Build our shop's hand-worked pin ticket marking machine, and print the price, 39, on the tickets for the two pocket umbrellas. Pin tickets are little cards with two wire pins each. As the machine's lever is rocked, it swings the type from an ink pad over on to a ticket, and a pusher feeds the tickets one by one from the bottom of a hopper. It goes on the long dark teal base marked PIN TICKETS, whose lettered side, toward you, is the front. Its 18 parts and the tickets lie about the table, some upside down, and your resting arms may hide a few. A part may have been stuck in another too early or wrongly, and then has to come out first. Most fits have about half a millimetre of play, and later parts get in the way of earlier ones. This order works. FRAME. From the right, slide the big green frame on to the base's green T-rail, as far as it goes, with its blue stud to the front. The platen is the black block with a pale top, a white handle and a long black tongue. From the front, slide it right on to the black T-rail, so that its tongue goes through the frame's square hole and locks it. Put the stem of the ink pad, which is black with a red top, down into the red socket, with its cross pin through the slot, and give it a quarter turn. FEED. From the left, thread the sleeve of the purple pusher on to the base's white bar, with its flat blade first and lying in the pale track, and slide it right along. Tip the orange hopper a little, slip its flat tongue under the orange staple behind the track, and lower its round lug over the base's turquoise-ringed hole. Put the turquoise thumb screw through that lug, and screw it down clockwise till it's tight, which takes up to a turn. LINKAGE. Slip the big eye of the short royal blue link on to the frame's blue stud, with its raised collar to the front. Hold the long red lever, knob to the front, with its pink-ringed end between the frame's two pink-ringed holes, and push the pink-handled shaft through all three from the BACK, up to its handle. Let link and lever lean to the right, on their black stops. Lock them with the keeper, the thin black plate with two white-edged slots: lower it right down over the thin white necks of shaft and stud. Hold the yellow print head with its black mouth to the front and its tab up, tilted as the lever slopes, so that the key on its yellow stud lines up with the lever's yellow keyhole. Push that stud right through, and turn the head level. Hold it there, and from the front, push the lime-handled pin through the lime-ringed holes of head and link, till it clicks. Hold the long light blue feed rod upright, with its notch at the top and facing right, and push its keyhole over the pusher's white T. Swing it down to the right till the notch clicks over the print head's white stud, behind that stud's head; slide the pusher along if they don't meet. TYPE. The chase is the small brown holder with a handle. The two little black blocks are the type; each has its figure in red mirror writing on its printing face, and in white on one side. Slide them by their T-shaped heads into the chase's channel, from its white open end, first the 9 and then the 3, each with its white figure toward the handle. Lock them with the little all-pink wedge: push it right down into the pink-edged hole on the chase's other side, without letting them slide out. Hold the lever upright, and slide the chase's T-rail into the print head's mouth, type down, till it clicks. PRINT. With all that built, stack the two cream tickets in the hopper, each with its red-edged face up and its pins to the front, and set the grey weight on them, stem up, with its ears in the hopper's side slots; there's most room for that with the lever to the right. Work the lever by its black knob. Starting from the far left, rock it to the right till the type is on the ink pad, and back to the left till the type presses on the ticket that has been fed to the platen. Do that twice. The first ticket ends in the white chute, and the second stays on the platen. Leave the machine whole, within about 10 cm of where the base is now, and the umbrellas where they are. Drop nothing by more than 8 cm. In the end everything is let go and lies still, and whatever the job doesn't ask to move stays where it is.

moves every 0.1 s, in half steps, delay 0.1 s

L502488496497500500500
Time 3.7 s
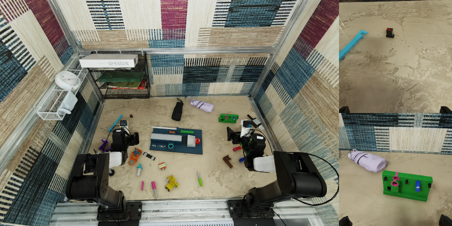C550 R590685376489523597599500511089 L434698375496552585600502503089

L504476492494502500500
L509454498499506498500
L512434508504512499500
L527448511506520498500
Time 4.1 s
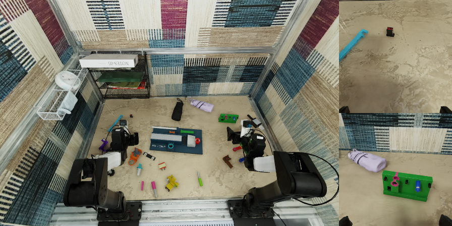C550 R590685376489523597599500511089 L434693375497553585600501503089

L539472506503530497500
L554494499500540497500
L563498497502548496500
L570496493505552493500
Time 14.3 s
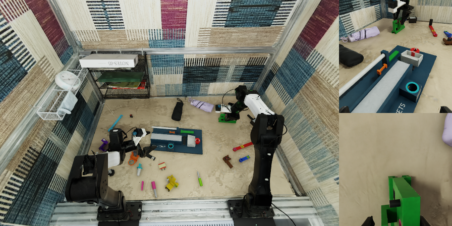C550 R587702405477596518513485598040 L472683356589521541541501409089

R500502503499500498491
R501500502500500500495
hold
hold
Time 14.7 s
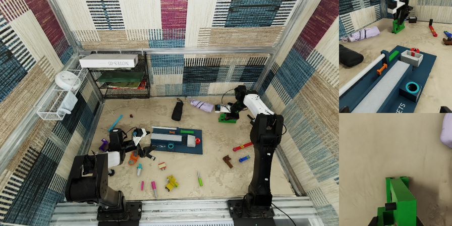C550 R587702405478596518513484598034 L472683356589521541541501409089

hold
R500500500500500500494
R500500500500500500494
R500500500500500500494
R500500500500500500504
hold
R500500500500500500490
hold
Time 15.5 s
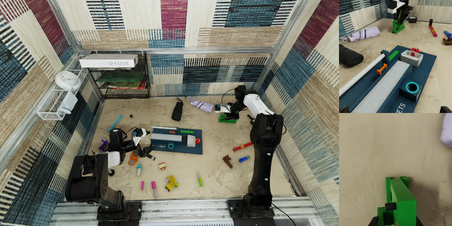C550 R587702405478596518513484598033 L472683356589521541541501409089

hold
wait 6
R500482497497502500490
R499466493
R484454487496502501490
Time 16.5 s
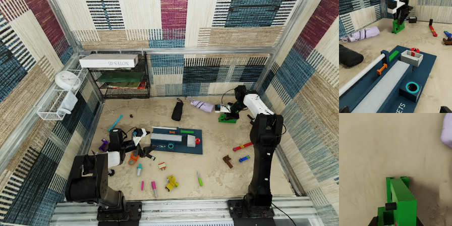C550 R587702405478596517513486598033 L472683356589521541541501409089

R467442483
R444434480500502503490
R425426480503500503490
R435422485507502505490
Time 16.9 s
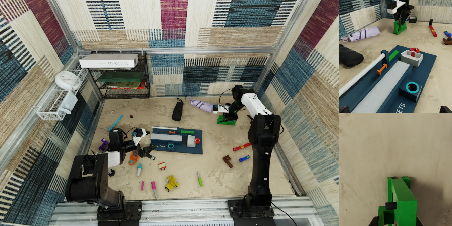C550 R580701401478597509514494599032 L472683356589521541541501409089

R435414482510502505490
R435408479512502505490
R427402473512502505490
R420410461512500505490
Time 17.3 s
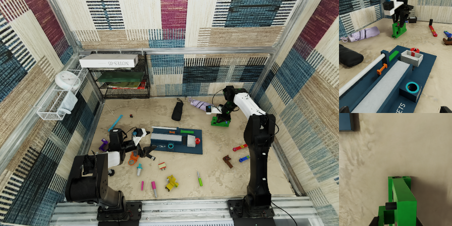C550 R569699397478597505513497599032 L472683356589521541541501409089

R417422455510500505490
R423434452510500505490
R452438475512502505490
R457448474512502505490
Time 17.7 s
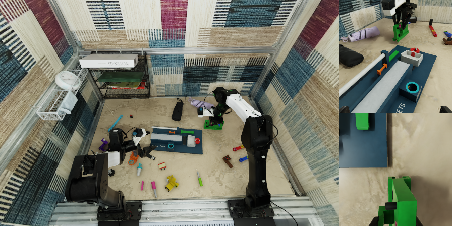C550 R556697388477597500510502599032 L472683356589521541541501409089

R457452471512502505490
R457454468512502505490
R453454469514500507490
R455458475514498507490
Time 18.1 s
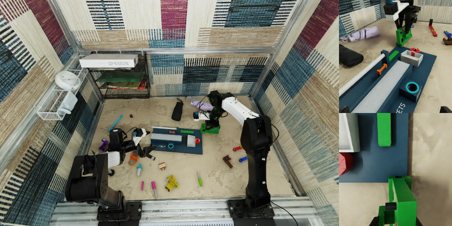C550 R550699382478598499510504599032 L472683356589521541541501409089

R466460482514500507490
R475468489514500507490
R481474493511500507490
R484480493510500505490
